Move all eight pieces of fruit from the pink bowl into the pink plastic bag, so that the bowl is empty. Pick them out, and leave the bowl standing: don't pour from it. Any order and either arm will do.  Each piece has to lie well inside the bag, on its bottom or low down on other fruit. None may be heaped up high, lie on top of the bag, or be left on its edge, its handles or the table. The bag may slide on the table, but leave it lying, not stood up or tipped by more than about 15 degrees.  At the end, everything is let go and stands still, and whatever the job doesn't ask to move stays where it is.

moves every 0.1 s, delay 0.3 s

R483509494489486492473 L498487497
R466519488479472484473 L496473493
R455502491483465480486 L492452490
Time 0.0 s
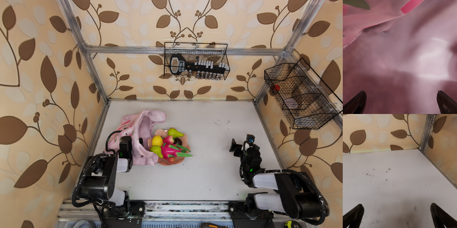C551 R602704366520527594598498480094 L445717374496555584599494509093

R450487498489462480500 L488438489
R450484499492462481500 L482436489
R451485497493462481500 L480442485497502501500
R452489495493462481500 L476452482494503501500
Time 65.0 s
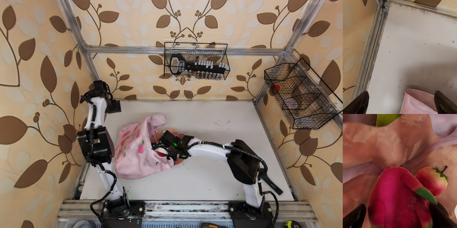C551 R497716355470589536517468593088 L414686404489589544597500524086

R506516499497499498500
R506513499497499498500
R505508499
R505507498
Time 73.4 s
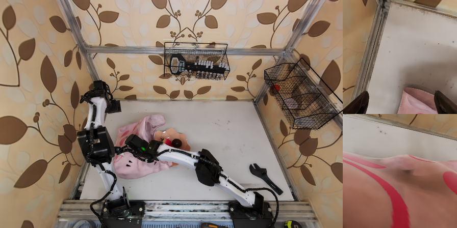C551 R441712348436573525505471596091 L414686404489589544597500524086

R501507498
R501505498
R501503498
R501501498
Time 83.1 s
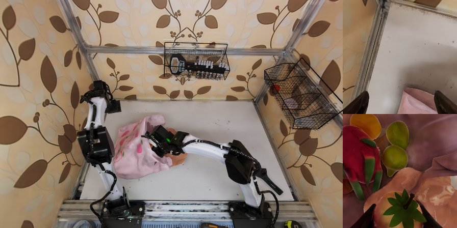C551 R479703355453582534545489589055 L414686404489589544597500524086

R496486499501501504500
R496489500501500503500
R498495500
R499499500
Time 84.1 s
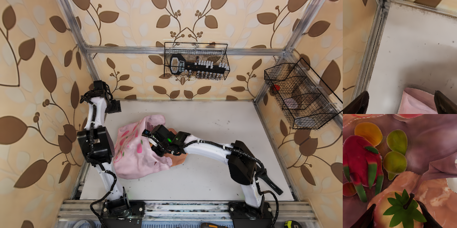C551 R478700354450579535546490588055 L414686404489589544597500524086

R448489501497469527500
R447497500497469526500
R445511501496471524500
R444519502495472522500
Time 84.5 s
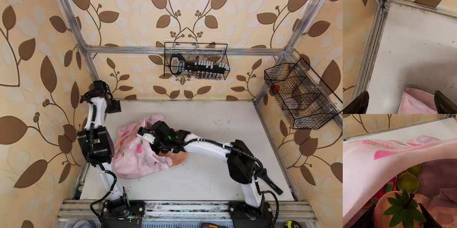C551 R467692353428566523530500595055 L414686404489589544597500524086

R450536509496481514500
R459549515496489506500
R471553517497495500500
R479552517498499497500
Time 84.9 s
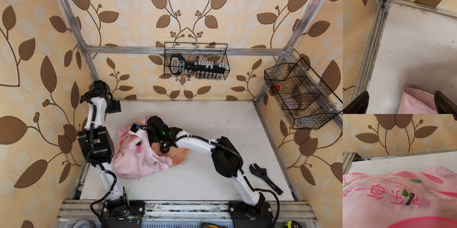C551 R450693356412547501505508600055 L414686404489589544597500524086

R488546513498499497500
R493541510499499497500
R498534506499499497514
R501529504498499497514
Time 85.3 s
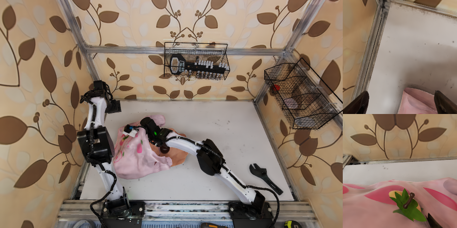C551 R438703361409542496499508600055 L414686404489589544597500524086

R503526503498499497509
R503525503498499497500
R503525503498499497500
R503525503498499497500
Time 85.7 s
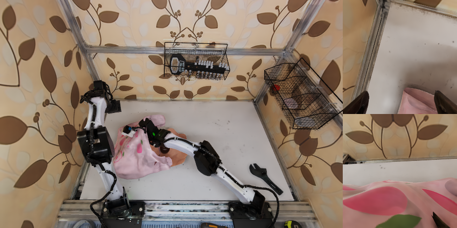C551 R436706362409541496499508600067 L414686404489589544597500524086

R504524502498499497500
R504518501499500497500
R502508500
R501504499
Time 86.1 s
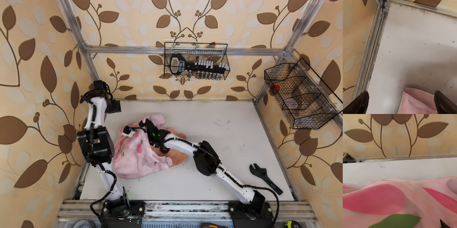C551 R436709363409542496499509600067 L414686404489589544597500524086

R501503498
R501504499
R501503498
R501503499
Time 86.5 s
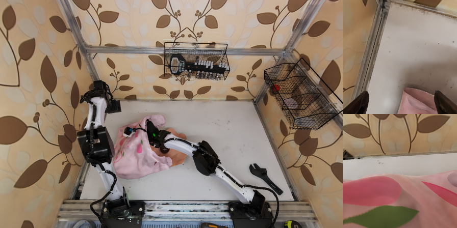C551 R437711363410543495499509600067 L414686404489589544597500524086

R501503499
R501502499
R501502499
R501502499
hold
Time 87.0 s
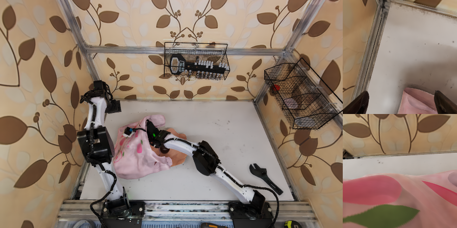C551 R437712363410543495499509600067 L414686404489589544597500524086

hold
hold
R507488497500500501500
R513476493502499502500
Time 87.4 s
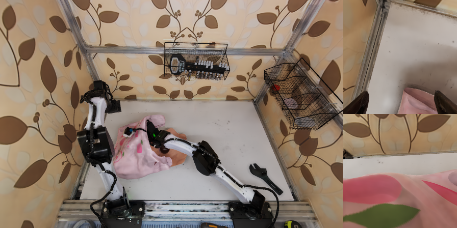C551 R437712363410543495499509600067 L414686404489589544597500524086

R530467490502498502500
R542457489503497503500
R557460493505495500500
R564464499507494497500
R569471503511490491508
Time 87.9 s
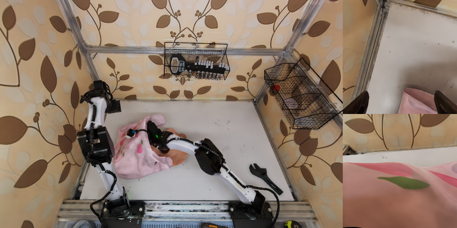C551 R444712359412547494499511599067 L414686404489589544597500524086

R572479503514488485508
R573485503516484480500
R575492502516483476500
R575497506517483473500
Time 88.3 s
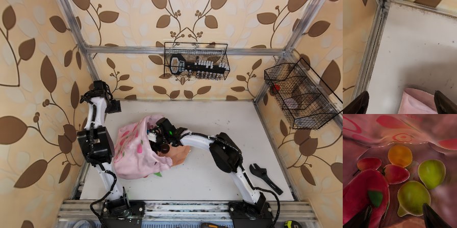C551 R464709358417556493498510599071 L414686404489589544597500524086

R574497511519483471500
R568492516521483472500
R563487519521484473500
R553485519520486478500
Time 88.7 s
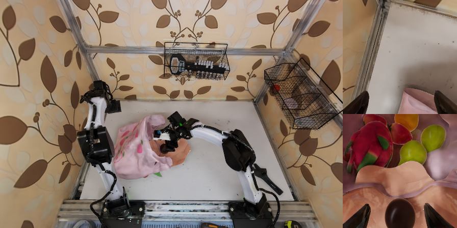C551 R490710360437577490484499599075 L414686404489589544597500524086

R545484519518489482500
R531484516513494489500
R519483513509497495500
R509484509506499499500
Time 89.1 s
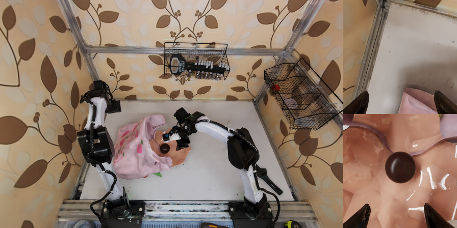C551 R508711365460592496467490594075 L414686404489589544597500524086

R504484507504500501500
R502484505504501501500
R501485505504501502500
R501485505503501502500
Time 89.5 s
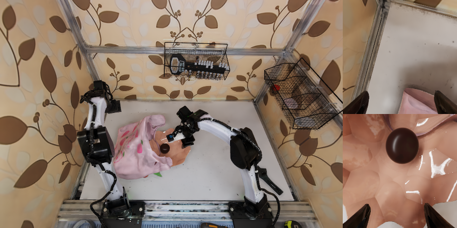C551 R514711367467595500462487592075 L414686404489589544597500524086

R500485505503501502500
R500486505503501502500
R499489504
R498492503
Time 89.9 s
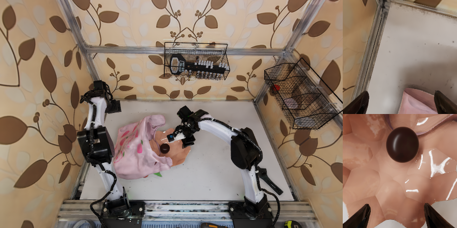C551 R515710367467595501462486592075 L414686404489589544597500524086

R498496503
R498498502
hold
hold
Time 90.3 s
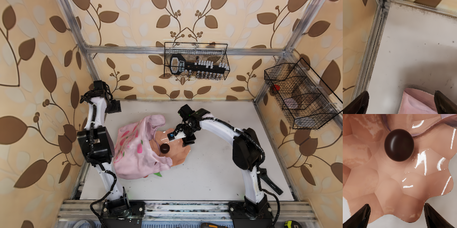C551 R515707368466594503463484591075 L414686404489589544597500524086

hold
R500502500
R500502500
hold
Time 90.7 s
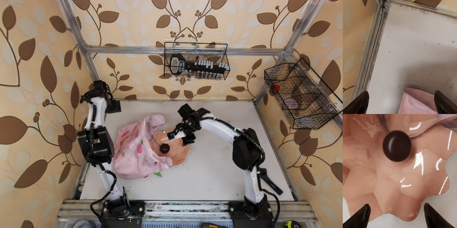C551 R515707369466594503463483591075 L414686404489589544597500524086

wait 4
R484505490491506501507
R469508481483512502507
R451518483485511504500
R440532482487507505500
R447542484491503503500
R455543491496501503500
R467538495498500503500
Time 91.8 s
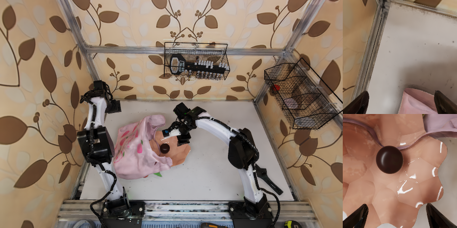C551 R506706368464593501471487595081 L414686404489589544597500524086

R474533498499499503500
R483528497498499502500
R489525494497499500500
R492519492497499500500
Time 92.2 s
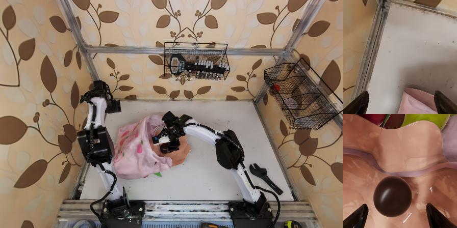C551 R494718364463593497471492595081 L414686404489589544597500524086

R494515492497499500500
R495514493
R496514494
R496514493497499500495
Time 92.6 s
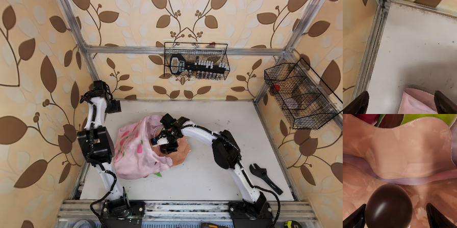C551 R492722364463593497471491595081 L414686404489589544597500524086

R496514493497499500495
R497513493497499499492
R498511493497499499492
R500507495498500500492
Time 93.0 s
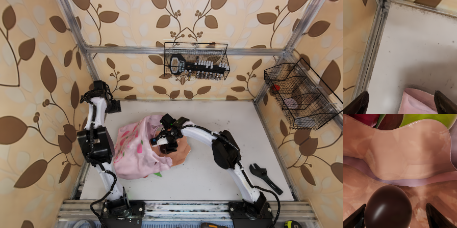C551 R492722364463593497471491595080 L414686404489589544597500524086

R500502498498500500492
R500499499499500501492
R500497501500500501492
R500497501500500500492
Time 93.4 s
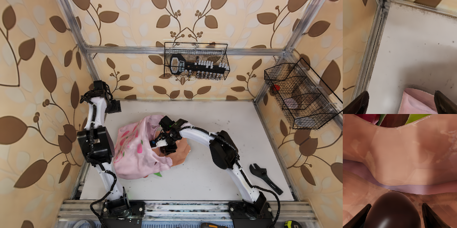C551 R491726363464593495470493595067 L414686404489589544597500524086

R500497502501500500492
R500497502501500500492
R500497502501500500492
R500497502501500500495
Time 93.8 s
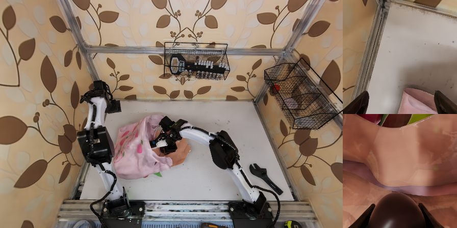C551 R491726362463593494470494595057 L414686404489589544597500524086

R500497501500500500495
R500497501501500500506
R500498501
hold
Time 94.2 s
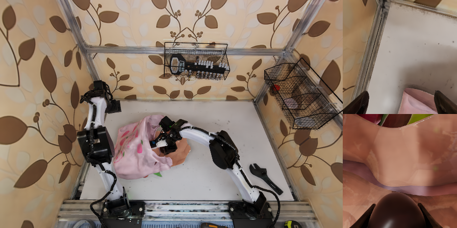C551 R491726362463593494470494595055 L414686404489589544597500524086

hold
R508484493497500497500
R516469485493501494500
R504444489493504502500
R490423494496508512500
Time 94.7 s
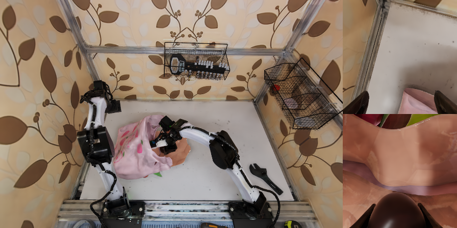C551 R491726362464593494470495595055 L414686404489589544597500524086

R470416492497513525500
R456415488497517534500
R455439484497516531500
R455465480498512525500
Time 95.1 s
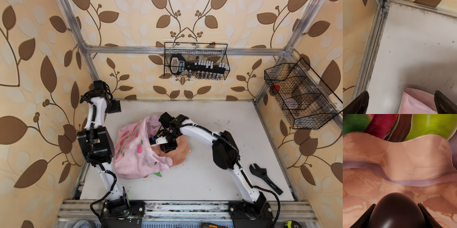C551 R492717361465593491473499596055 L414686404489589544597500524086

R470495477497505513500
R486512475497500504500
R495505485
R496495494501500504500
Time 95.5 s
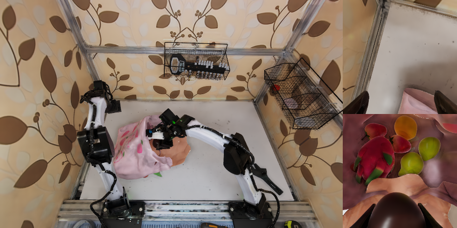C551 R481700355441581497489496599055 L414686404489589544597500524086

R495487500502500505500
R495486501502500505500
R496486501502500505500
R496486501502500505500
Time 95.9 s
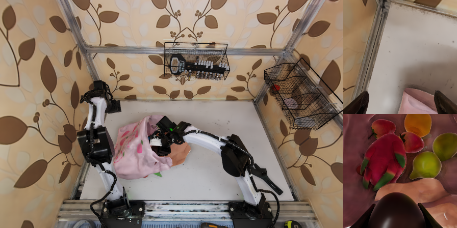C551 R480705350443582493488500599055 L414686404489589544597500524086

R497486501502500505500
R498488500501500504500
R498493499
hold
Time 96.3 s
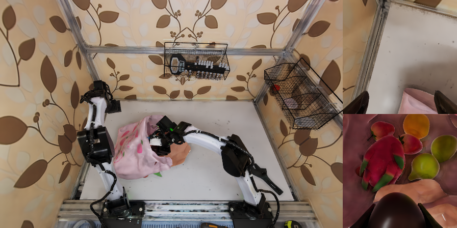C551 R479704350441580494489499599055 L414686404489589544597500524086

R501504499
R502505500
R501503500
R500502500
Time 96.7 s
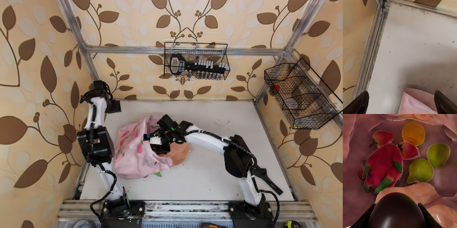C551 R478701350438578495489497599055 L414686404489589544597500524086

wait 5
R481492512502506510500
R463482523504511520500
R445472533505518532500
R435467538505522538500
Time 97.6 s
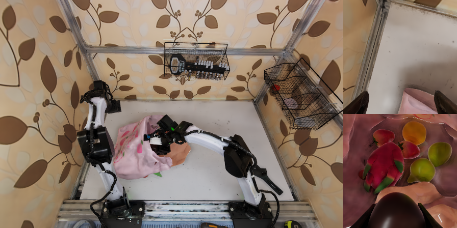C551 R478701350438578495489498599055 L414686404489589544597500524086

R432484535504521535500
R432503534503520530500
R442535527500513513500
R451551523498507500500
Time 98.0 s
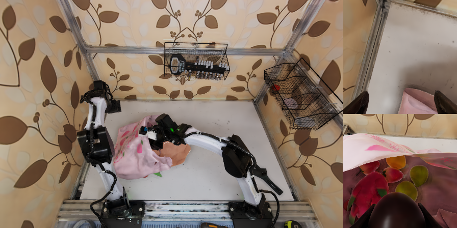C551 R465694358420559509506493600055 L414686404489589544597500524086

R458542521500504498500
R465532519501504498500
R473521514503503500500
R476515510504503502500
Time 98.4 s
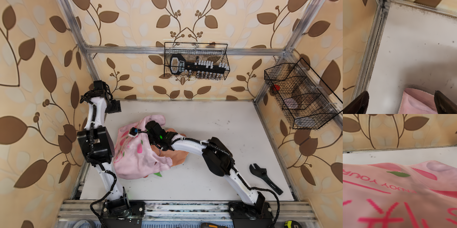C551 R447706363414550514514497599055 L414686404489589544597500524086

R485511506503503501514
R492508505503503500510
R496506505502503500505
R498506506502504500500
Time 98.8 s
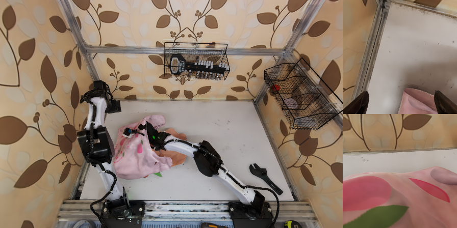C551 R438711367413548514514496599057 L414686404489589544597500524086

R498505507502504500500
R498506507502504500500
R498505506502503500500
R498505504
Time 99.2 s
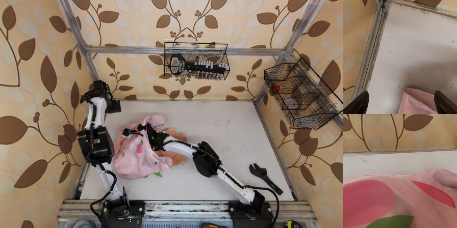C551 R437712366413548514514495599065 L414686404489589544597500524086

R498502502
R498499501
R498496500
R499497500
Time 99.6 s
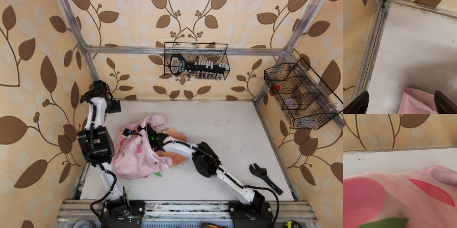C551 R437714368414549517517494598065 L414686404489589544597500524086

R499498500
hold
hold
hold
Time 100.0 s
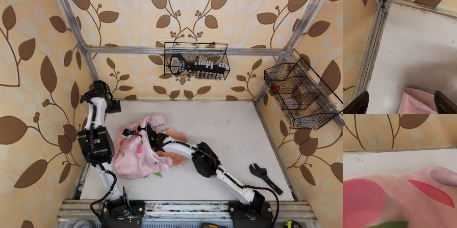C551 R437713368414548518517494598065 L414686404489589544597500524086

R505492496500500499500
R510482494500500498500
R526475481503502489526
R539463469507503480526
R549460456511504473514
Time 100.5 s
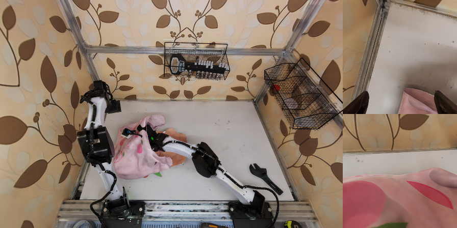C551 R437714368414548518517494598065 L414686404489589544597500524086

R552460448514503471500
R555477446514503469500
R559495450512504467500
R554510460511505468500
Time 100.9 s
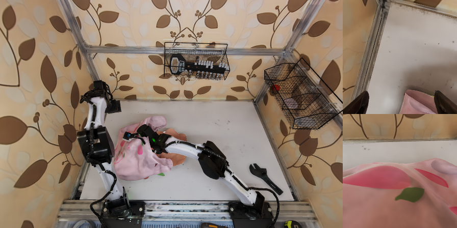C551 R444709361422559522519489598090 L414686404489589544597500524086

R550517469509505471500
R537515479507503479500
R527510485504500486500
R520500493503500492500
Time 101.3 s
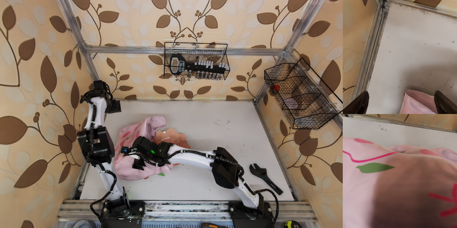C551 R456703340441575531513471595090 L414686404489589544597500524086

R517494498502500495500
R516493500502500496500
R515492500501500497500
R515491500501500497500
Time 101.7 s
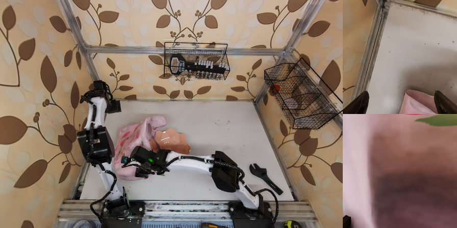C551 R459709335450580533510467594090 L414686404489589544597500524086

R514490500501500497500
R511489500
R507492500
R505499500
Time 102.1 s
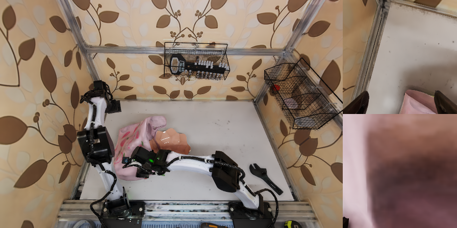C551 R461709335452581534510467594090 L414686404489589544597500524086

R504505500
R503507500
R501504500
R499502500
